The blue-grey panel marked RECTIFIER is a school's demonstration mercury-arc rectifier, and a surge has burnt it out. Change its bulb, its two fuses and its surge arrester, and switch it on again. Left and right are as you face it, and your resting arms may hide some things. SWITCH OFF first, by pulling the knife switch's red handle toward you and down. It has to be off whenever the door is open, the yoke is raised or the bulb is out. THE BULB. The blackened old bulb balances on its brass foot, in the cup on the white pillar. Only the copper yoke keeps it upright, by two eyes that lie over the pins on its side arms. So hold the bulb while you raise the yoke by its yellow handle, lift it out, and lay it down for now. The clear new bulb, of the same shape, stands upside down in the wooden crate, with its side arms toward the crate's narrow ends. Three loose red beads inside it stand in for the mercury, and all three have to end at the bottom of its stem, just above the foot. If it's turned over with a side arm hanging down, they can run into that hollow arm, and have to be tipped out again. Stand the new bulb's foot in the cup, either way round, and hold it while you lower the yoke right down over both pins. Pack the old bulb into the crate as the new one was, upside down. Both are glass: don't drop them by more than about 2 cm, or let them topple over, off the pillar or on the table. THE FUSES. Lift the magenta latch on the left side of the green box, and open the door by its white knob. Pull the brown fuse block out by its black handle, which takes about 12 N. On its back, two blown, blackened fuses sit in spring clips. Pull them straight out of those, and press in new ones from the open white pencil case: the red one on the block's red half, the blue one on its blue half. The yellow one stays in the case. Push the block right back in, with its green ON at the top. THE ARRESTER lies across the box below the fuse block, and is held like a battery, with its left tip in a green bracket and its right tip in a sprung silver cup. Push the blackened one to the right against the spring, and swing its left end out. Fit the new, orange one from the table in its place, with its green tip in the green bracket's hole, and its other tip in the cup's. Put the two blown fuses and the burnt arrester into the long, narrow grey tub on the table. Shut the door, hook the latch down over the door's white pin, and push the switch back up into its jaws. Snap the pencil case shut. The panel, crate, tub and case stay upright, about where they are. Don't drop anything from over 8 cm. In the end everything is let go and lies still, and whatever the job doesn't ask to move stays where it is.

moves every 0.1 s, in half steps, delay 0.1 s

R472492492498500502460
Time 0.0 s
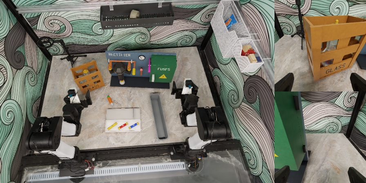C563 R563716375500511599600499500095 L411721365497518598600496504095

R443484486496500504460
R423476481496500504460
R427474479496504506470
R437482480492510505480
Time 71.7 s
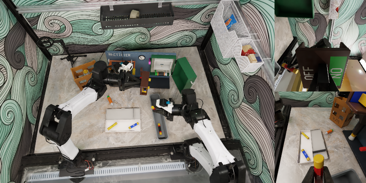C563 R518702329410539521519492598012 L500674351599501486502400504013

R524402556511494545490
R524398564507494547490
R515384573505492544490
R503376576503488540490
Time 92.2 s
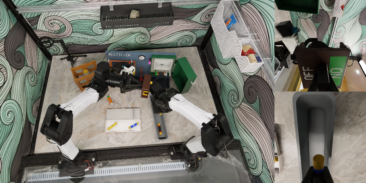C563 R529728334498599516599499513013 L502677348598503482505401511013

R493490486524504504490 L491486515512492495490
R477474511531506512490 L498508506
R452446553550510529490 L508588503473502514490
R442444556552510538490 L517644517450504525490
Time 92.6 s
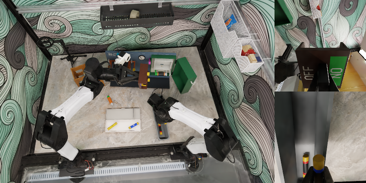C563 R535733322511599512597487518013 L498655348599493486491402481013

R438444554552510538490 L517650521446504526490
R440446556546510537490 L513628517452504523490
R442448558540512539490 L507588509463504518490
R444448560536512538490 L504544500477502511490
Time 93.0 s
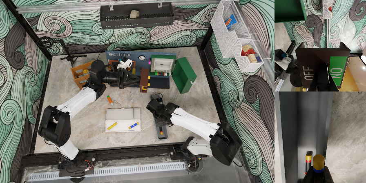C563 R534733321511597521597485519013 L500670351599499487498400497013

R446446563534512538490 L500514496490502505490
R446446561532510536490 L500504494494502502490
R446446561532508536490 L500502494
R446448559530506534490 L500500496
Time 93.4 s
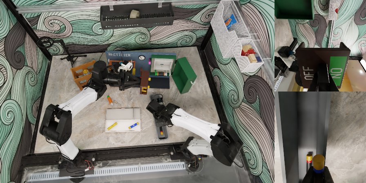C563 R534733321510597523598486517013 L500674351599501487502400503013

R448452555528504532490 L500498496
R455462547522504526490 L500496496
R464474536517502519490 L500496496
R474484524511500513490
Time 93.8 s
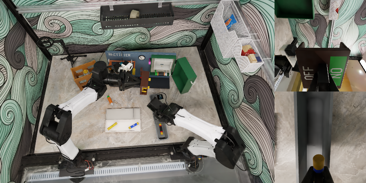C563 R530728326501595531599495514013 L500674351599501486502400504013

R483492517507500509490
R489494509504500504490
R494498504 L500496500
L500496500
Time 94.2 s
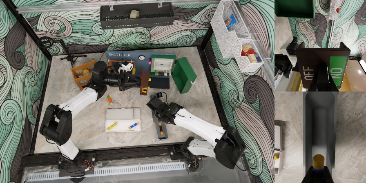C563 R527727328497594535599499513013 L500675351599501486502400505013

hold
hold
R502502498
hold
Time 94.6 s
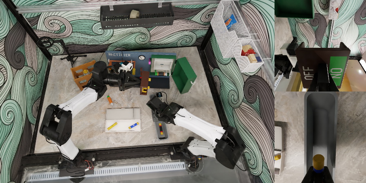C563 R527727329496593535599499513013 L500674351599501486502400504013

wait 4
R502502498
R502522500
R504542500
R504560502
R504572502
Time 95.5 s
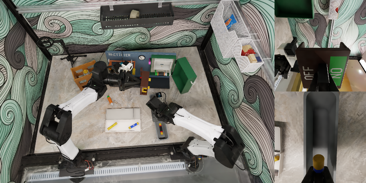C563 R527729329497594535599498513013 L500674351599501486501400504013

R500570506
R493566510
R493544510504498504490
R493522508504498504490
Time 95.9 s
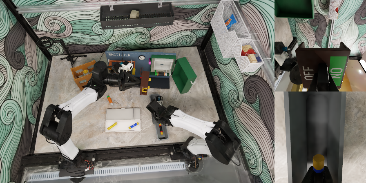C563 R528740328499594533599497512013 L500674351599501486501400504013

R493508508506498506490
R498506502
R502508498502498502514
R504508496500498500507
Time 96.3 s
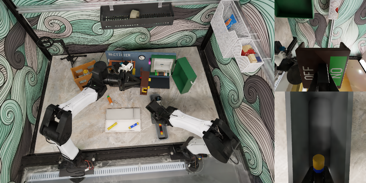C563 R527741330497594535599499512013 L500674351599501486501400504013

R504506496500498500505
R502502498
hold
hold
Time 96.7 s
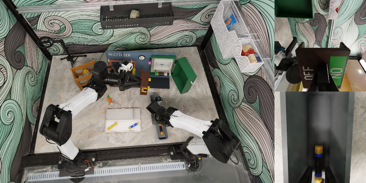C563 R527742329497594535599498512020 L500674351599501486501400504013

hold
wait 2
R498462498
R498426496500498500500
R495404490500490498500
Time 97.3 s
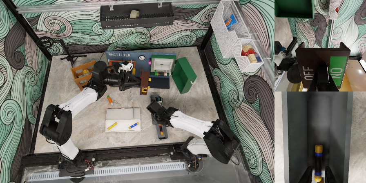C563 R528740329497594535599499513020 L500674351599501486501400504013

R495404480500482496500
R505436458495468488505
R506460442493458484505
R502470436495450484500
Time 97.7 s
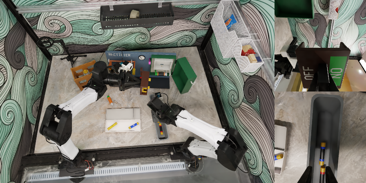C563 R526726328492592538598500521022 L500674351599501486501400504013

R498470438497446486500
R494466439499446488500
R494466441499446488500
R492466441499444488500
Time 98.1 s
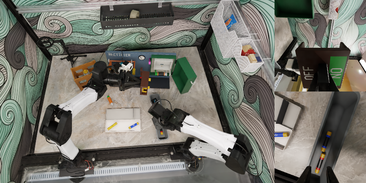C563 R525722319487593535589495546024 L500674351599501486501400504013

R494466443499444488500
R492470445499444486500
R489472449499444486500
R483482459499444486500
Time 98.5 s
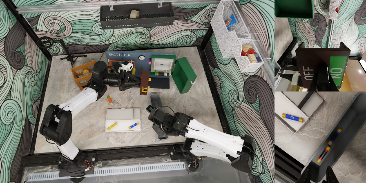C563 R524717311482593531572491569024 L500674351599501486501400504013

R478488468499446486500
R469498482497446486500
R460508493495444484500
R450518505493444484500
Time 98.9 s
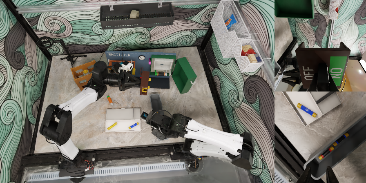C563 R521717307482595525550487585024 L500674351599501486501400504013

R439520512493442486500
R433522520493442489500
R430522521493442491500
R430522521493442491500
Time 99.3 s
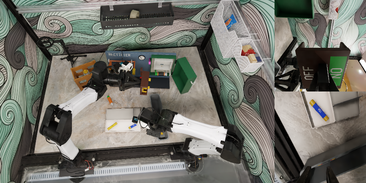C563 R514722309487598516525488596024 L500674351599501486501400504013

R428522521493442489500
R430524521493440489500
R432526522493442489500
R441526518493446489500
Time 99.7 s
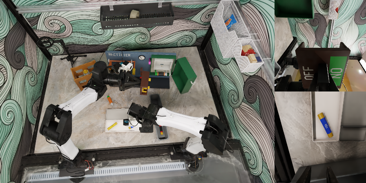C563 R504727313491599509497491600024 L500674351599501486501400504013

R449524515493450489500
R457520509493458489500
R472512504492470493500
R478510501492476493500
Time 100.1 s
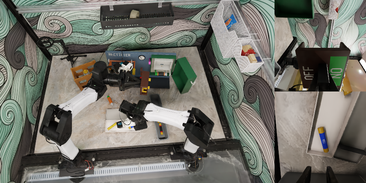C563 R496731316495600506474493596024 L500674351599501486501400504013

R484510497493478491500
R482512497493480491500
R486516495491482491500
R488514495491482491500
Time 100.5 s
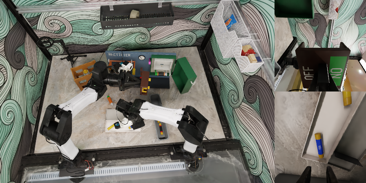C563 R493732318495600505465493593024 L500674351599501486501400504013

R486514493491484489500
R486512493491484489500
R493510491493488491500
R501508488493492491500
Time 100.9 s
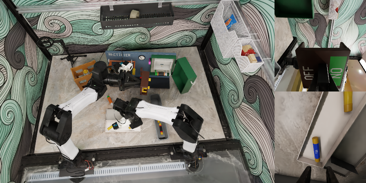C563 R490733319497600504458495591024 L500674351599501486501400504013

R505506486492496493500
R505506488492498493500
R505506488492498493500
R505506488492498493500
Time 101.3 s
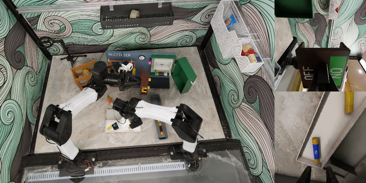C563 R490734319497600504456495590024 L500674351599501486501400504013

R503506490492498493500
R503504492494500496500
R500502494
hold
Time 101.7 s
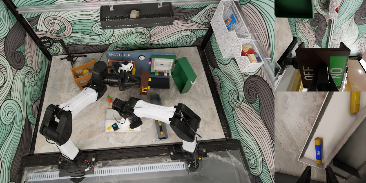C563 R491734319500600501456499590024 L500674351599501486501400504013

hold
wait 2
R498518500
R498534500
R496548500
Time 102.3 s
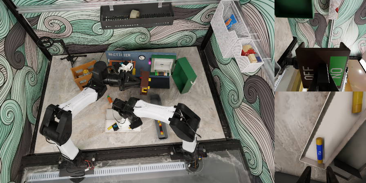C563 R491735318500600500456500590024 L500674351599501486501400504013

R498556498
R498552498
R496544500504502504500
R496538502504502504500
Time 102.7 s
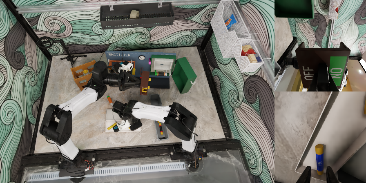C563 R491742318502600499456501590024 L500674351599501486501400504013

R496536502
R496526502
R500518500
R500510500
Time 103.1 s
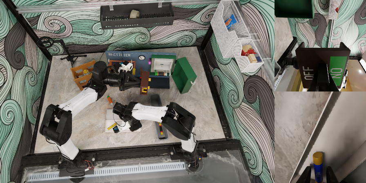C563 R490746318500600500455500589024 L500674351599501486501400504013

R504510500
R504510498
R506510498
R504506498500502500476
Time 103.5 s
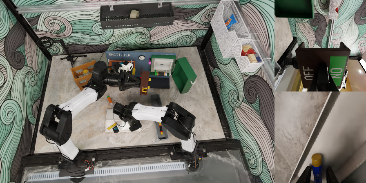C563 R490747318500600500456499590024 L500674351599501486501400504013

R502504500500502500476
R500500502502502500489
R502500502500500500489
R502500500500500500489
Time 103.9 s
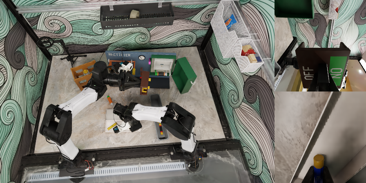C563 R490747318500600500456500590012 L500674351599501486501400504013

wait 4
R504474500500502502490
R504446500500502504490
R502428496501504516490
R498412494502506528490
R495414486501510542490
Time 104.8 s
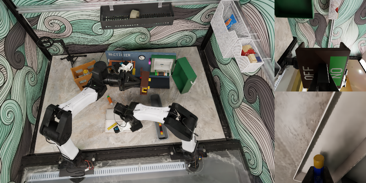C563 R491743317498600501457498590012 L500674351599501486501400504013

R497426482501512548490
R493436482498514554490
R481436485500516558490
R473432488502516564490
